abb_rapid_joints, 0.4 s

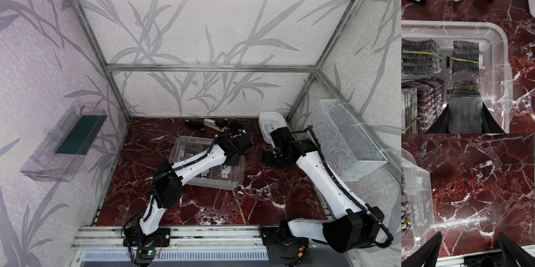R joints 13 75 72 -71 8 21, 265 -264 185, 30 -6 -95, -16 -99 1, 82. L joints -56 119 111 -62 -18 -45, 310 -64 151, 43 -10 -90, -15 -99 4, 37. Camera -120 76 883, 63 -1 -77, -1 -100 1
T_ROB_R: MoveAbsJ [12.7,75.3,71.8,-70.7,7.7,20.8], vmax, fine, tool0;
T_ROB_R: g_MoveTo 81.8;
T_ROB_L: MoveAbsJ [-55.7,118.7,110.8,-62.1,-18.0,-45.1], vmax, fine, tool0;
T_ROB_L: g_MoveTo 36.8;

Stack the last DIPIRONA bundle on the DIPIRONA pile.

T_ROB_R: MoveAbsJ [12.8,75.0,72.1,-71.2,6.8,20.1], vmax, fine, tool0;
T_ROB_R: g_MoveTo 81.2;
T_ROB_L: MoveAbsJ [-55.9,120.3,107.3,-59.3,-19.6,-45.5], vmax, fine, tool0;
T_ROB_L: g_MoveTo 23.4;
